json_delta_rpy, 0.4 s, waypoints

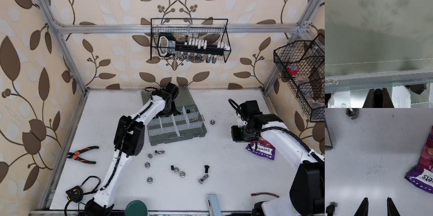R 324 -272 123, 33 0 -94, 0 -100 0, 24. L 530 50 42, 38 -4 -92, 17 -98 11, 11. Camera -132 54 889, 63 2 -77, 1 -100 -1

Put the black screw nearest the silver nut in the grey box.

{"right": {"position": {"x": -11.0, "y": 10.3, "z": -2.1}, "rotation": {"roll": 0.2, "pitch": 0.8, "yaw": -4.2}, "grip": 0.39}, "left": {"position": {"x": -0.4, "y": 0.0, "z": 2.3}, "rotation": {"roll": 0.0, "pitch": 0.1, "yaw": 0.0}, "grip": 0.27}}
